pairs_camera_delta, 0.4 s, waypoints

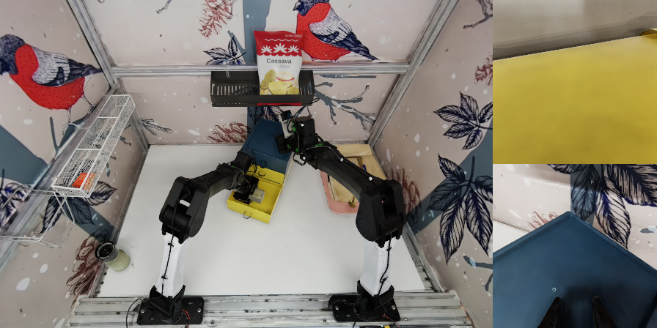R 135 -102 932, -34 -28 90, 92 -30 25, 33. L 27 127 1000, 40 41 82, 38 -89 27, 58. Camera 884, 0 -64 -77

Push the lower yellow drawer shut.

R: position x=+3 y=+26 z=+14 rotation rx=-5.5 ry=+1.9 rz=-2.2 grip=+1 | L: position x=-6 y=-12 z=-42 rotation rx=+0.1 ry=-8.7 rz=+5.5 grip=+1
